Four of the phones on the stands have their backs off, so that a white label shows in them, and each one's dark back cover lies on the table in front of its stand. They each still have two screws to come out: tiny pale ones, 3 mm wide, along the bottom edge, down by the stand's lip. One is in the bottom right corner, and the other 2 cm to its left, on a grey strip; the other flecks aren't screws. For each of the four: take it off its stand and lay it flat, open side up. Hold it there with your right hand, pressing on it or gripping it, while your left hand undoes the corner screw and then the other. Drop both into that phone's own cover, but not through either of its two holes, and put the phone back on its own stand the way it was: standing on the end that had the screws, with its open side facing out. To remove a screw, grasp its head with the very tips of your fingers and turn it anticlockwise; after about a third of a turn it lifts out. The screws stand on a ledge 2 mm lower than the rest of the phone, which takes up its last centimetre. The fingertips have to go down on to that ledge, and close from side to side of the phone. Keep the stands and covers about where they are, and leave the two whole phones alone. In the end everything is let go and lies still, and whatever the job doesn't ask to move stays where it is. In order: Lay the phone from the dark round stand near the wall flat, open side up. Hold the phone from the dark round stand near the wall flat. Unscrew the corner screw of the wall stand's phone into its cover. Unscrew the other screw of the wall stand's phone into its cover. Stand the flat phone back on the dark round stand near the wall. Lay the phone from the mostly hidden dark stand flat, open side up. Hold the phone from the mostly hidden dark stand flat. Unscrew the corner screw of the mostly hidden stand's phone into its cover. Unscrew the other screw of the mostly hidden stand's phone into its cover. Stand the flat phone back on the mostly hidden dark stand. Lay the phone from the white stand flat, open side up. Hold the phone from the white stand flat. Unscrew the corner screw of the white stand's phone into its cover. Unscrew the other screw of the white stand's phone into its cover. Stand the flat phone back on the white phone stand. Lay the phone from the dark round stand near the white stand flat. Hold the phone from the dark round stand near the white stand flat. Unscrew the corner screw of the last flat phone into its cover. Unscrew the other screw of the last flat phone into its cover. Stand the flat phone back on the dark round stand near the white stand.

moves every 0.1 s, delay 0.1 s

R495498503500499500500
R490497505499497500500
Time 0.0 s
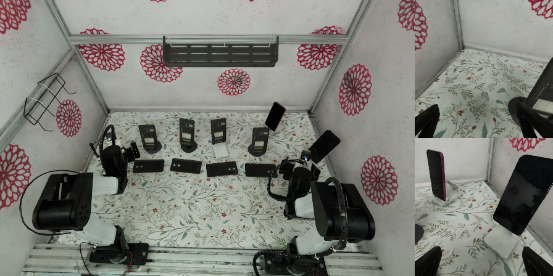C551 R591694373538526589592495462093 L403688392472530591595498530093

R479492512498494501500
R469484519499491501500
R456475528499487502500
R448474531498485503500
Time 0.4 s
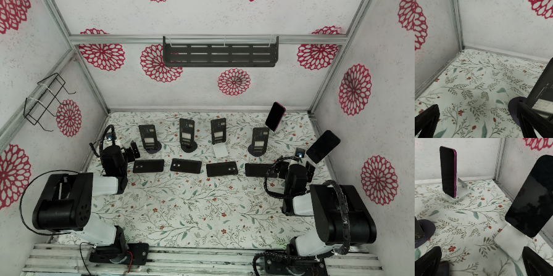C551 R586694375533529590594493467093 L403688392472530591595498530093

R443478531495484503500
R442481529494483503500
R450485524493486503500
R457487520494488503500
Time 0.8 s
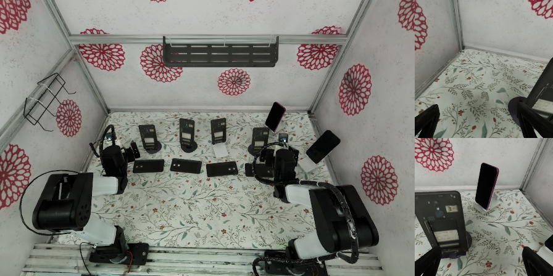C551 R566684387514531594599495487093 L403688392472530591595498530093

R468494515494491502500
R475498511495493502500
R483501508496495502500
R486498506497496502500
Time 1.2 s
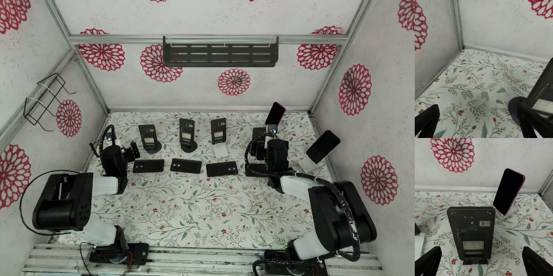C551 R557681392504535594600496497093 L403688392472530591595498530093

R490495505499498502500
R492494505
R494494504
R495494504
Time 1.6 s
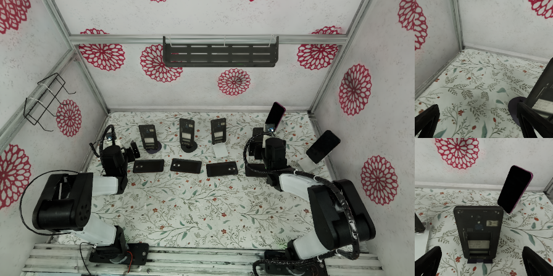C551 R555682392502537593600496499093 L403688392472530591595498530093

R496494504
R495493504
R496494504
R498496502
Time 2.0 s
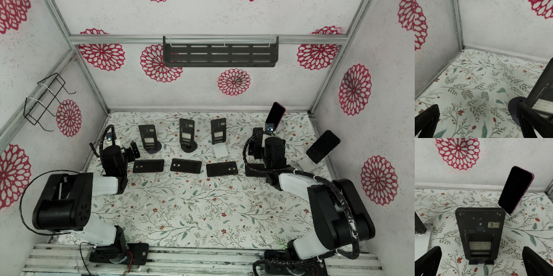C551 R554681393502537593600497499093 L403688392472530591595498530093

hold
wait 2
R500501504
R500503509
R501506517501500500500
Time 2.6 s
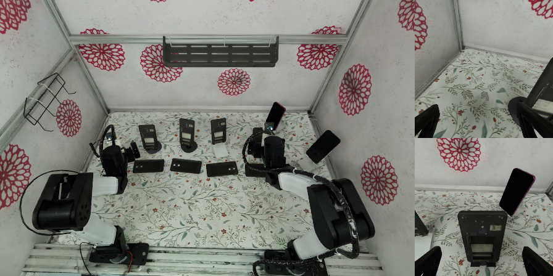C551 R554681394502537593600498499093 L403688392472530591595498530093

R502508523
R503505523503500500500
R505500521504501500500
R505494516505501500500
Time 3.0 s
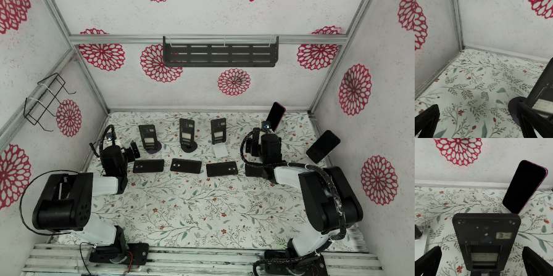C551 R553686399501540592600497500093 L403688392472530591595498530093

R504492513505500500500
R504492508505500500500
R504493505504500500500
R503494504503500500500
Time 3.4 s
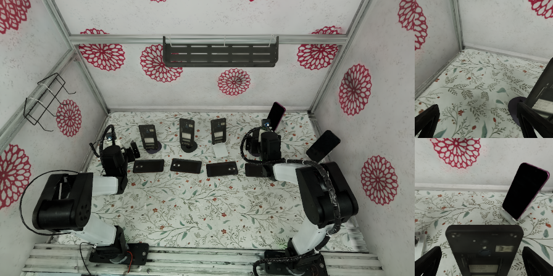C551 R553686402502538592600498499093 L403688392472530591595498530093

R503495503503500499500
R503495503
R504495503
R503496502
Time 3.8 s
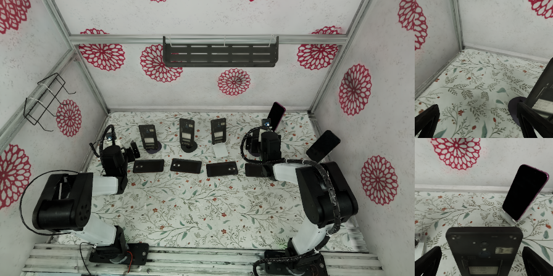C551 R553686403502538593600498499093 L403688392472530591595498530093

R502497501
hold
hold
hold
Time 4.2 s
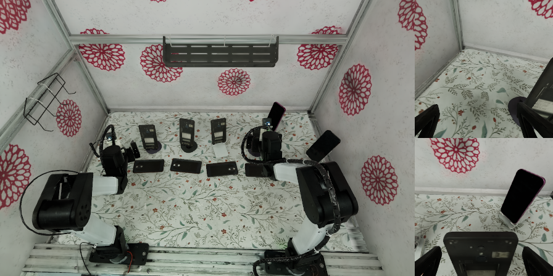C551 R554685403502535594600498499093 L403688392472530591595498530093

hold
hold
R500501500500500500460
R500501499499500500460
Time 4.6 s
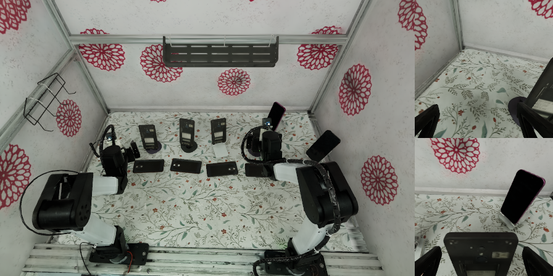C551 R554684403502535594600497499093 L403688392472530591595498530093

R500501499499500500460
R500502499499500500460
R500502499499500500460
R500501499499500500460
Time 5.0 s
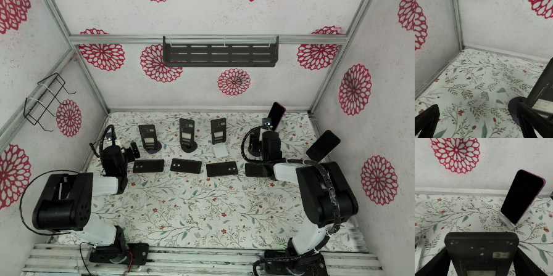C551 R554684403502535594600497499070 L403688392472530591595498530093

R501501499
R500501499
R500501499
R500501500
R500497500
R500493500
R500484501
R499475501
R499472501
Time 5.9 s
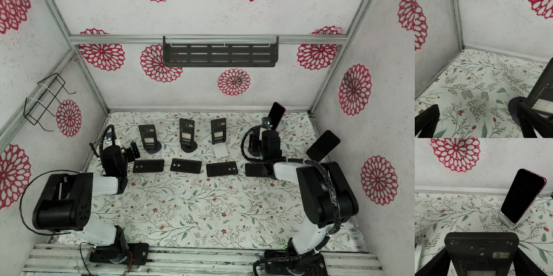C551 R554684404502538593600497499070 L403688392472530591595498530093

R499469502504500501490
R499475501504500501490
R500481501504500501490
R500483501504500501490
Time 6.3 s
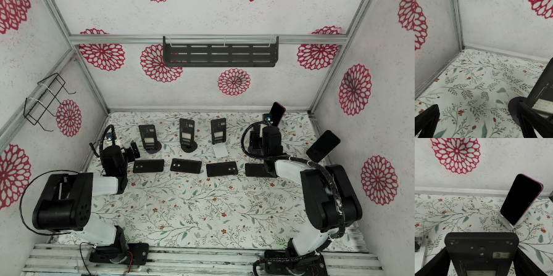C551 R554681404502539592600497499070 L403688392472530591595498530093

R500481502505500501490
R500481502505500501490
R500480503506500501490
R500481503505500501490
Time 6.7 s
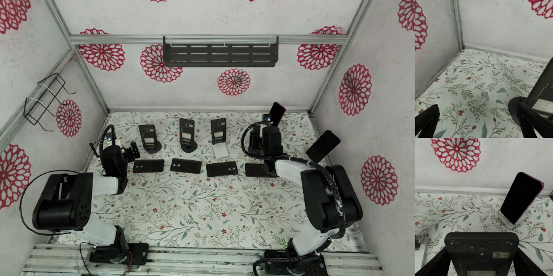C551 R554681403502539592600496499070 L403688392472530591595498530093

R500486503504500501490
R500492502
R500498501
hold
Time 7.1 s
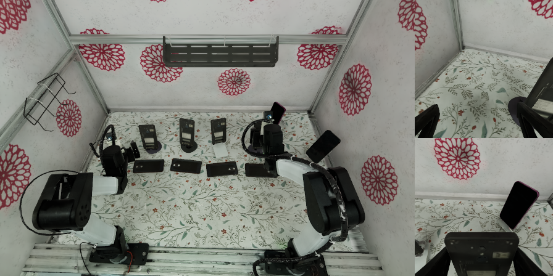C551 R554677404502536593600497499070 L403688392472530591595498530093

hold
R500497495 L506501497499502501460
R500494489 L512502493497504502460
R501490477500504503490 L525504485494507504460
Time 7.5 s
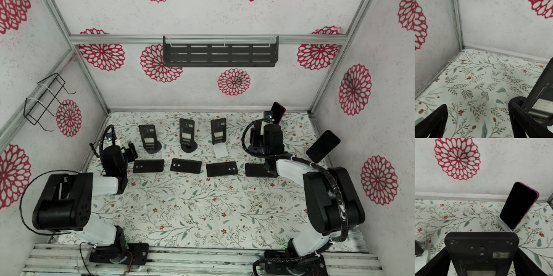C551 R554675404501535594600497499070 L403688392472530591595499530064

R503492466498508505490 L536504479492510507460
R503508458491516512490 L549506470489513510466
R499522455485523518490 L555512464485514513485
R493541453477529525490 L561517457481516514500
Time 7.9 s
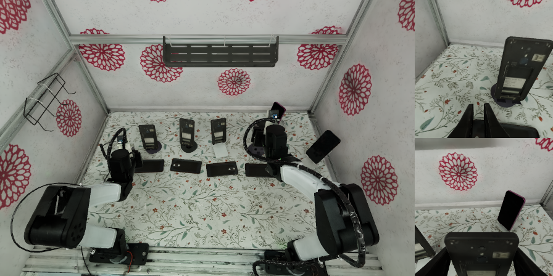C551 R554666397504530595600503495070 L415688387482534592598503518012

R492553450471533529490 L563522454479516516500
R490556448466537530490 L564526451477517516500
R490556444464540530490 L564526451476517516500
R489562438459540528490 L564520454478517515500
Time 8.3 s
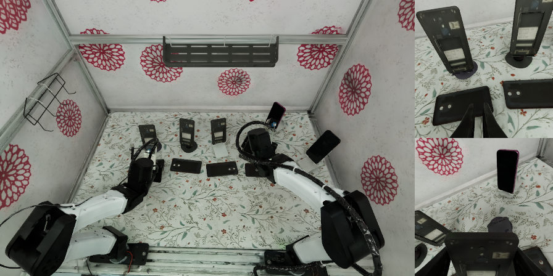C551 R545673385513554583588532466070 L444693371503550586597518486009

R489572430453538525490 L565516455479516515500
R490572424450537523490 L561518455480516517500
R488567420449536523490 L557519456481515518500
R488559420451535522490 L547515461484513517500
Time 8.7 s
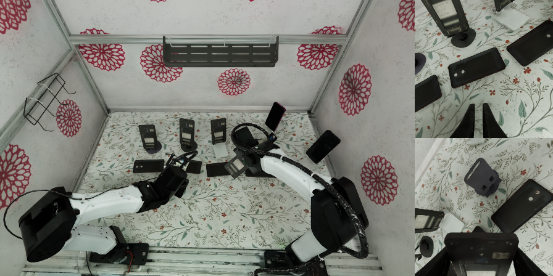C551 R537686372513584554560537429070 L471698356517568571586525456009

R488553420452534521490 L541513466486512515500
R489547428456531518490 L530510473489509512500
R491543436461528516490 L523508478490507510500
R494542451469522512490 L514506484492505508500
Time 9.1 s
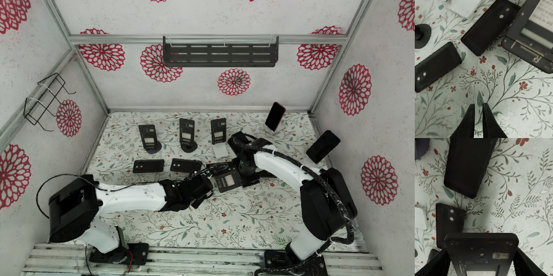C551 R532697358500598522532521407070 L486701347518578560575528441009

R499544460475517509490 L509504488494503507500
R502545472482511504490 L503502492496501505500
R503544481488507501490 L500501495497500504500
R505538483490504498490 L498500497498499503500
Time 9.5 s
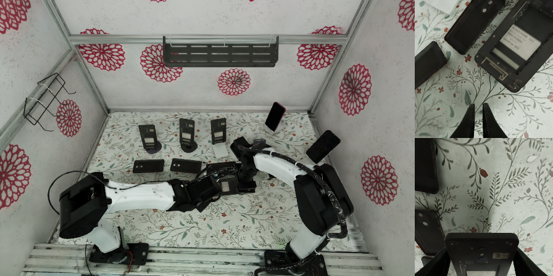C551 R528706352485599507512508401070 L491703343517582554570528435009

R508533482490502496490 L498499498
R511529479489502495490 L498499499
R513527475488501494490 L499499499
R514526473487501493490
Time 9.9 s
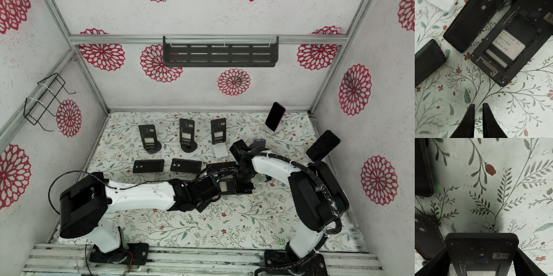C551 R526710353483598509510511401070 L491703343516583553570528434009

R514525473487501493490
R514524473487501493490
R515523472487501493490
R515522472486501493490
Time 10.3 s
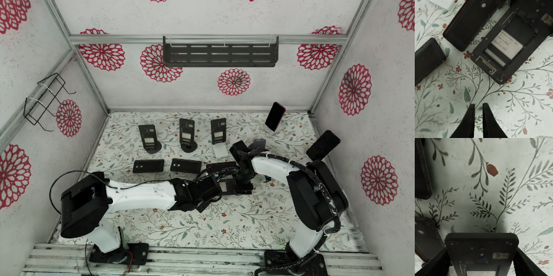C551 R526712354482598510510511401070 L490703342515584552570528435009

R515521471486501492490
R515521471486501492490
R515520472486501493490
R514517474488501493490
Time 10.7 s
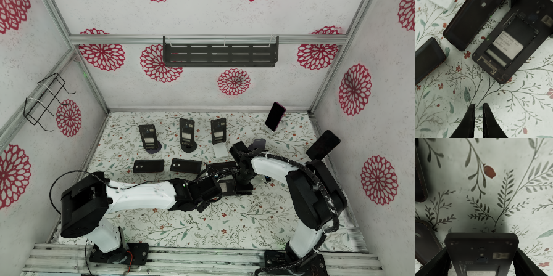C551 R526714353483598508509509401070 L490703342515584552570528435009

R511511479491500495490
R507504487494500497490
R504501493497500498490
R502500497
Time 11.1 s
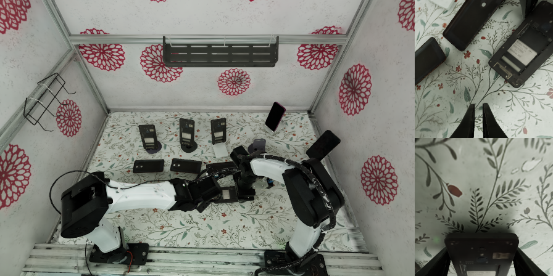C551 R529717348488599499509500400070 L490703342515584552570528435009

hold
hold
hold
hold
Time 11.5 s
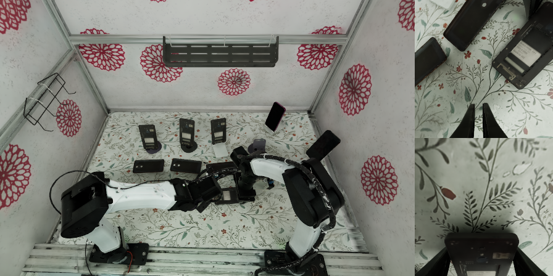C551 R530717347488599498509499400070 L490703342515584553570529435009

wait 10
R499499501500500500517
R499499501500500500517
R499500501500500500515
hold
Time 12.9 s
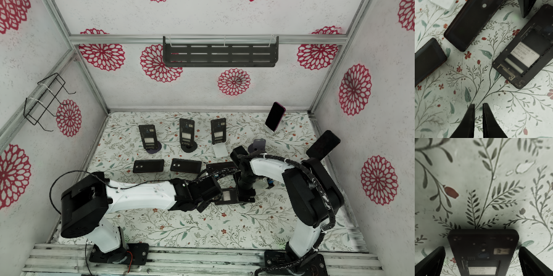C551 R529717347488599498509499400085 L490703343515584553570529435009

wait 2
R501494499
R501487498500499500500
R500480503508491503500 L501502497498505502500
R498474508516483506500 L503503495495509503500
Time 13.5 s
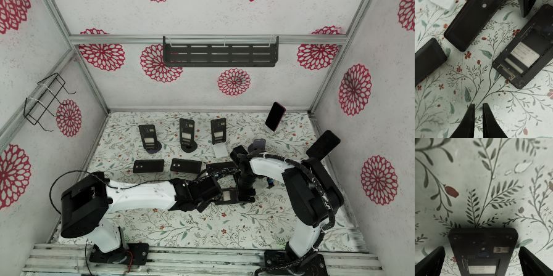C551 R529716347489599498510499400085 L490703343515584553570529435009

R497471511527473511500 L506506491490517507500
R496472512534466514500 L508508488485523509500
R497475510539460517500 L506511485479530514500
R495474510544456519500 L503514483476534517500
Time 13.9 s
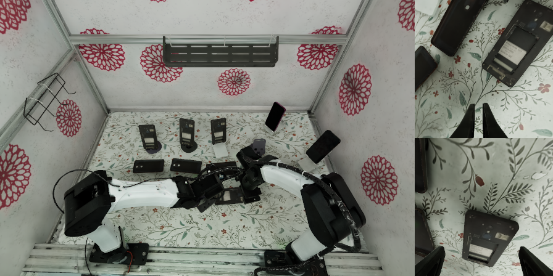C551 R531709347478596515531522407085 L494703341518587545558527424009

R494475509544457519500 L500515482474534519500
R493475507543459519500 L497515480474533520500
R492478507537465516500 L492514480476528519500
R494480506532470514500 L489512481478523518500
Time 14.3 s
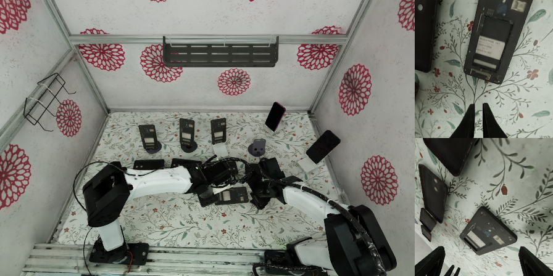C551 R534707346455583534551555434085 L498706341513597523530518406009

R493482506525477511500 L486510482481517515500
R494484505521483509500 L486507484484512512500
R494486504517487508500 L486505485486508509500
R494488504514490507500 L487504487488505507500
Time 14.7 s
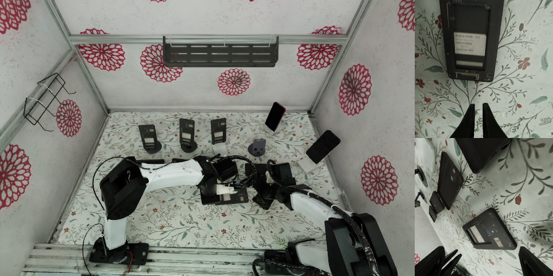C551 R536706346443573538555568452085 L498708339503600509512509401009

R494487505512493505500 L489503489490503505500
R493488504510494504500 L489503490492502504500
R493490503509495504500 L490502491493501503500
R494490502508495504500 L491502491493500503500
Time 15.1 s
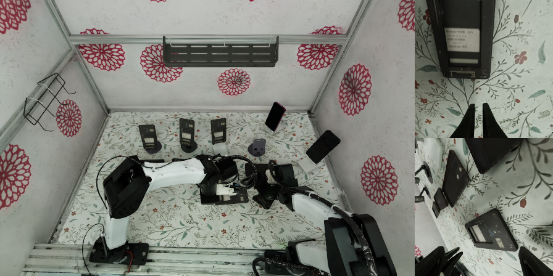C551 R536705347440570539555571457085 L497709338500600506509506401009

R494490502508495503500 L491502492494500503500
R495490503507496503500 L493502493495500502500
R497492503505498502500 L495501495496500501500
R499496502503499501500 L497501497
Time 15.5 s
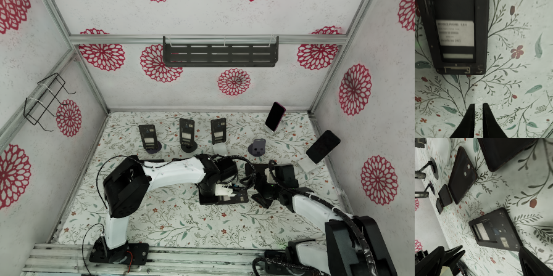C551 R535703347437566540555575463085 L496709337499600502509502400009

L498501498
hold
hold
hold
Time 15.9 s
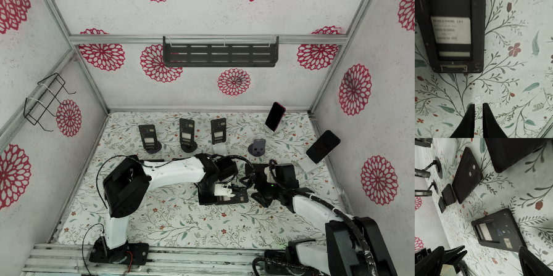C551 R534703347436565541555576465085 L495709336498600500509500400009

R500501500499500500460
R500501500499500500460
R500501500499500500460
R500501500499500500460
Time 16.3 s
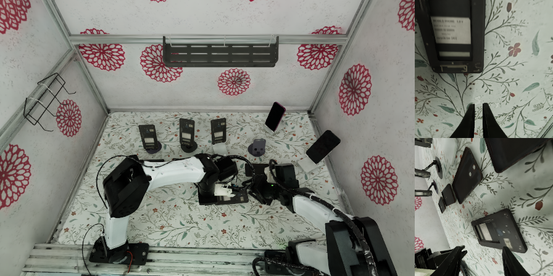C551 R534703348436565541555576465041 L495709336498600500509500400009

R500501500499500500469
R500501500499500500490
hold
hold
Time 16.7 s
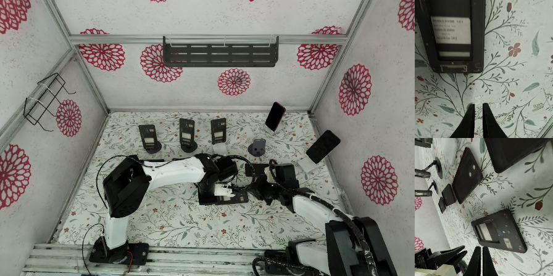C551 R534703348436565541555576465001 L495709336498600500509500400009

hold
hold
hold
hold
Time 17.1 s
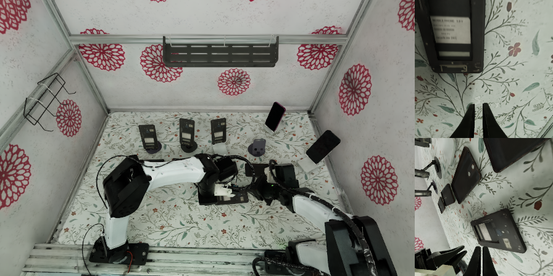C551 R534703347436565541555576465001 L495709336498600500509500400009

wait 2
R499501505504500500500 L504502501
R498503509507500501500 L507505501
R498514509507501501500 L514510502501501500500
R499526505505501501500 L521512504
R499529500501501500500 L525508505
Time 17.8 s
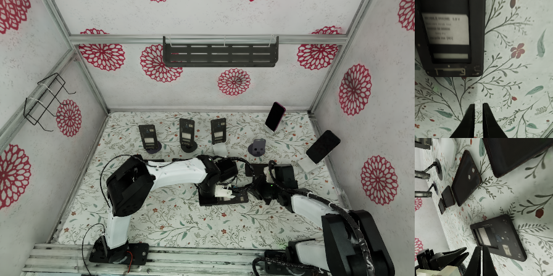C551 R534706349436564542554577466001 L496712336496600498508499400009

R500523499500501500500 L526504505503501497500
R500512501 L520500505503500497500
R500508501 L516498505503499498500
R500509499501501500500 L511497504502499498500
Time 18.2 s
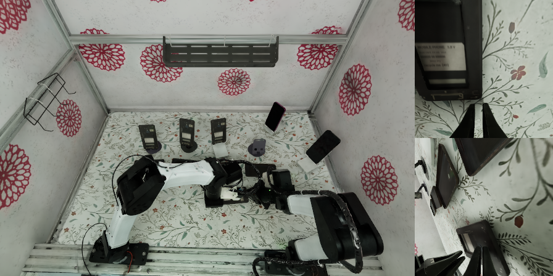C551 R534714348436565540555576464001 L501716336497600499506499400009

R500510498 L509496504502499498500
R500508498 L507495503
R500505497 L507495503
R501505495 L507495503
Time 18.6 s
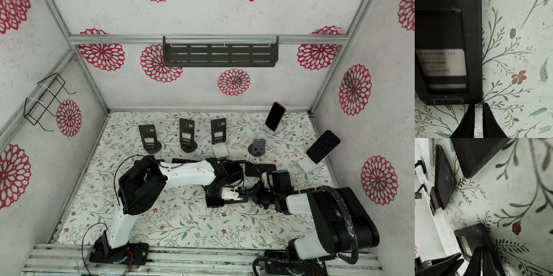C551 R534715349435564541554577466001 L502716337497600499506499400009

R501506495 L507495503
R501506495 L506496503
R501505495 L503498502
R501505495
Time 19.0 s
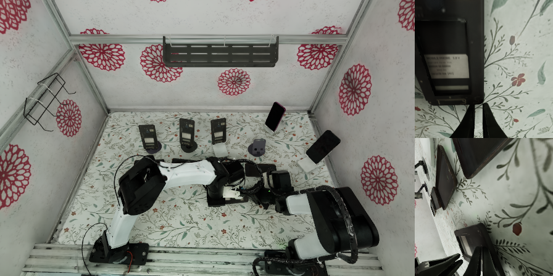C551 R534715349435564542554577466001 L503715337499600500507500400009

R501505495
R501505495497501499500
R501505496497501499500
R502505496497501499500
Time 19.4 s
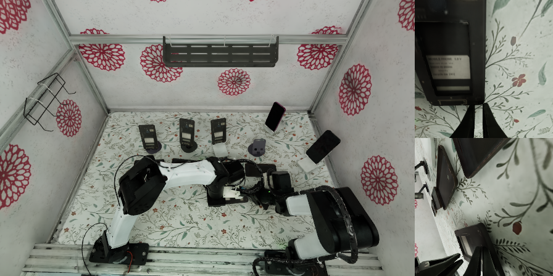C551 R534715348435563543553578466001 L503715338498600500507501400009

R502505496
R502505496
R502505496
R501505496 L500501500500500501500
R501504496 L499501500
R501504496 L498503500
R501504496 L497504499500500502500
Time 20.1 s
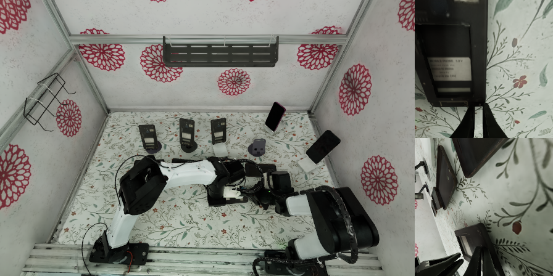C551 R534715348435563543553578466001 L504715338498600501507501400009

R501504496 L497504499
R501504496 L497505498
R501504496 L497504498499500502500
R501504496 L497504498
